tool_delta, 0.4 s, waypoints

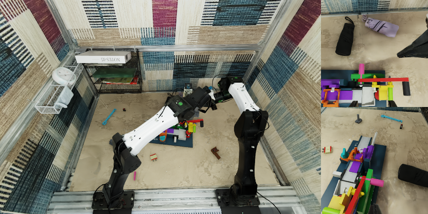R 211 653 545, -88 47 -7, -9 -2 100, 0. L 128 572 460, 17 71 69, 99 -10 -13, 30. Camera 863, -1 78 63, 100 1 0

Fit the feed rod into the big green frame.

R502493499502501505500 L524462515503497510501
